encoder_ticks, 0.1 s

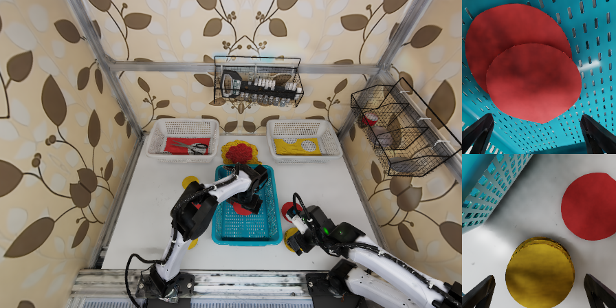R joints 36 51 27 -43 0 0, 157 -190 61, 31 22 -92, 58 -81 0, 93. L joints -45 124 97 -65 0 -21, 286 15 38, -3 2 -100, -42 -91 0, 92. Camera -99 76 900, 62 -1 -79, -1 -100 0
2453,2627,2357,1553,2053,2048,93,1537,3463,3151,1307,2051,1814,92

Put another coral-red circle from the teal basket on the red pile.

2454,2620,2385,1509,2053,2049,93,1538,3463,3130,1319,2051,1810,93
